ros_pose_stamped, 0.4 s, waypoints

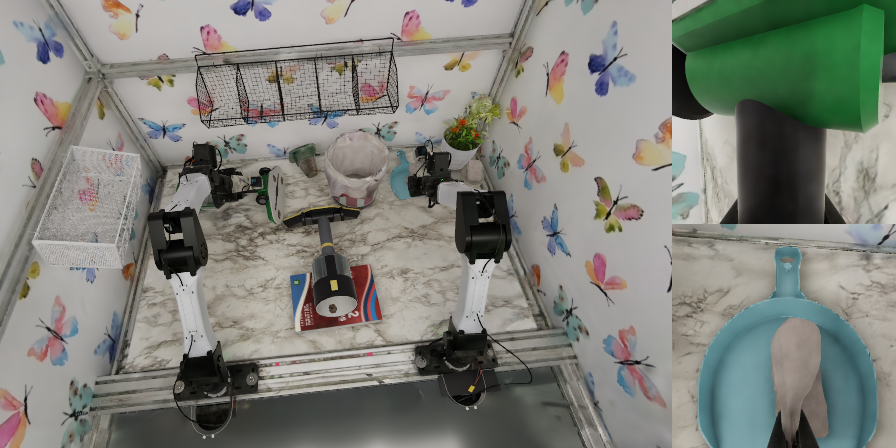R 545 -314 56, 72 7 -69, 10 -99 0, 6. L 565 253 74, 47 -36 -81, -86 2 -51, 36. Camera -187 3 970, 54 -4 -84, -10 -100 -2
right_pose: {position: {x: 0.5450, y: -0.3144, z: 0.0563}, orientation: {x: -0.918, y: -0.046, z: -0.392, w: 0.021}}
right_gripper: {position: 0.0056}
left_pose: {position: {x: 0.5648, y: 0.2531, z: 0.0737}, orientation: {x: -0.628, y: 0.713, z: -0.306, w: 0.059}}
left_gripper: {position: 0.0360}

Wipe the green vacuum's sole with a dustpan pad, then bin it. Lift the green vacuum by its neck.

right_pose: {position: {x: 0.4492, y: -0.2677, z: 0.1508}, orientation: {x: -0.900, y: -0.120, z: -0.415, w: 0.064}}
right_gripper: {position: 0.0000}
left_pose: {position: {x: 0.5319, y: 0.2540, z: 0.1594}, orientation: {x: -0.592, y: 0.724, z: -0.354, w: 0.034}}
left_gripper: {position: 0.0000}
